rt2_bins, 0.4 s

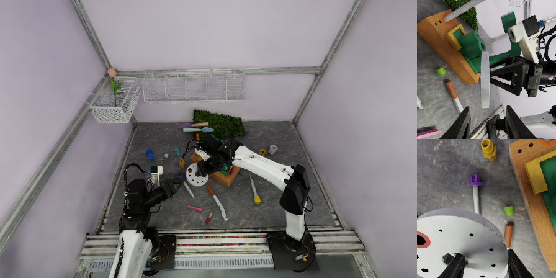R 273 77 171, 12 42 -90, 52 -80 -30, 46. L 206 176 200, 61 -75 -25, -12 -40 91, 38. Camera -113 59 888, 63 -1 -78, -2 -100 0

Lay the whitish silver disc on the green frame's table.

0 128 129 128 128 128 128 255 145 118 126 127 123 137 148
